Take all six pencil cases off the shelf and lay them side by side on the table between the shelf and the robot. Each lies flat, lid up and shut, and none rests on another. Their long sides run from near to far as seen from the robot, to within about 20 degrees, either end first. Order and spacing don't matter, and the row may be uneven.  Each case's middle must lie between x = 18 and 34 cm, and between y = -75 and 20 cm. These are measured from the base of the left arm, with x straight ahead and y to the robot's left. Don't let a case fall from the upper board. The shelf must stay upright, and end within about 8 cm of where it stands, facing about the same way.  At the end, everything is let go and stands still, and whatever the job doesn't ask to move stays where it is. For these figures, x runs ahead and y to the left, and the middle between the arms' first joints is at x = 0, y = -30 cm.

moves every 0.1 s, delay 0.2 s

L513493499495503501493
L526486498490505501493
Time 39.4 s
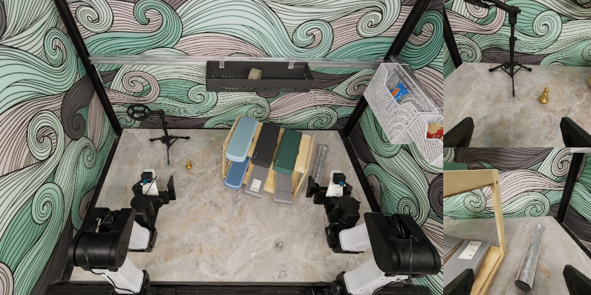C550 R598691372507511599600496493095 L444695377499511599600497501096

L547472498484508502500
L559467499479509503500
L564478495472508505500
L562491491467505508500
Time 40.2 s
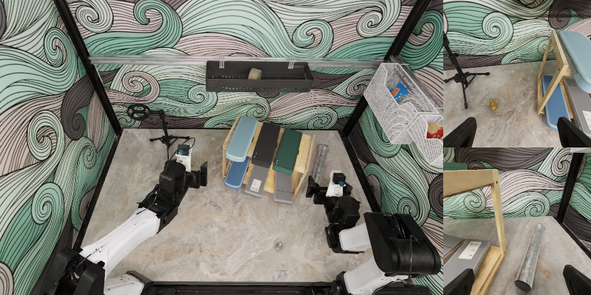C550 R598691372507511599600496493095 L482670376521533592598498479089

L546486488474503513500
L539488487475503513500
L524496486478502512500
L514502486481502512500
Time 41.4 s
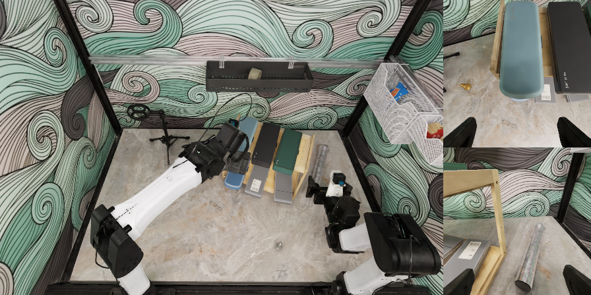C550 R598691372507511599600496493095 L509659372519570568595505468089

hold
hold
hold
hold
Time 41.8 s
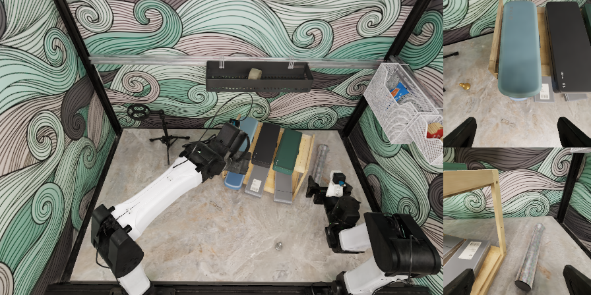C550 R598691372507511599600496493095 L510658372519571568595505468089

hold
L506510508500503500500
L513520516500506501500
L516527525500506500500
L516530530500505500500
L511524531
L508516530
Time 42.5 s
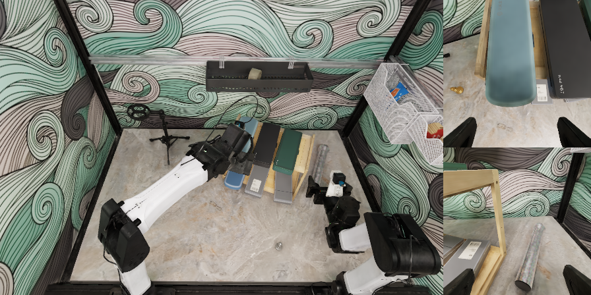C550 R598691372507511599600496493095 L514664375522572566593504464089

L505507526504499499500
L503498525505497498500
L501494519505497498500
L498493514504497498500
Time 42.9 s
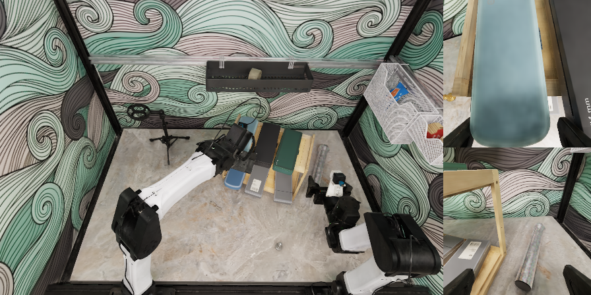C550 R598691372507511599600496493095 L517672382522574564593505463089

L496495510504498499500
L495496509503498499500
L495496508503498500500
L495497508503498500500
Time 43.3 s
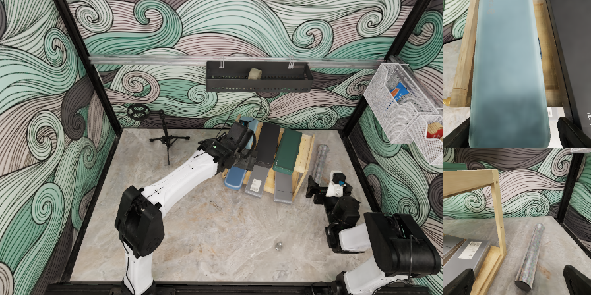C550 R598691372507511599600496493095 L518672384522572565593504464089

L496497506
L497498504
L498500502
hold
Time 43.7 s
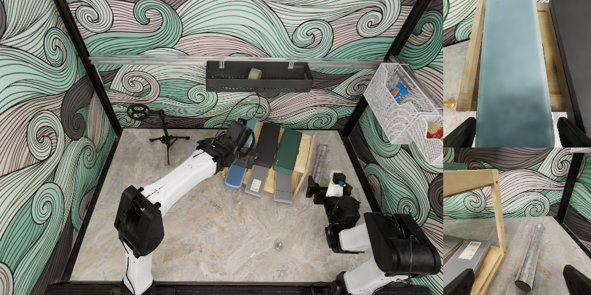C550 R598691372507511599600496493095 L517671386522571567594504465089

L498501500
L499502499
L499502499
L499502498
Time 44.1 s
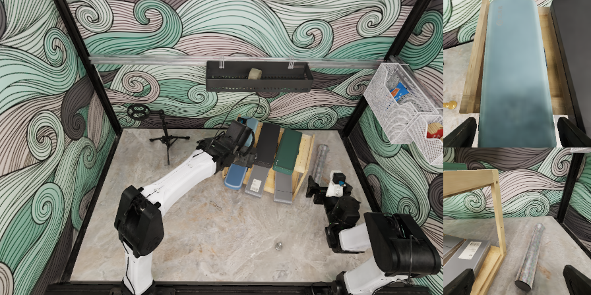C550 R598691372507511599600496493095 L517670387522570568594504466089

L500502498
L499502498
L499502499
L500501499
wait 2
L500500499499500500460
L500500499499500500460
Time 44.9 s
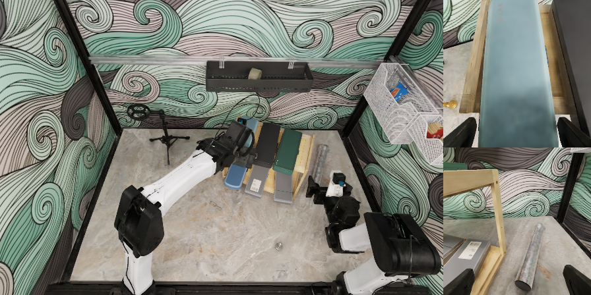C550 R598691372507511599600496493095 L517671386521570568594505466089

L500500499499500500460
L500500499500500500460
L500499499500500500460
L500488499
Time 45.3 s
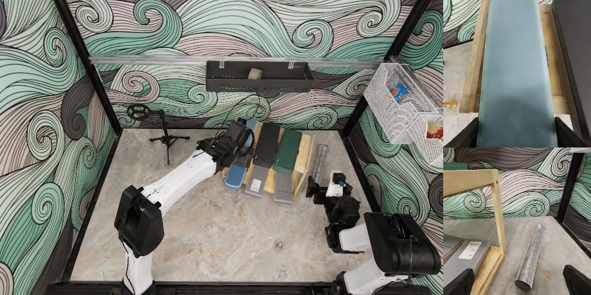C550 R598691372507511599600496493095 L517671386521571568594505466075

L500476499
L501468500
L502467502
L501481500
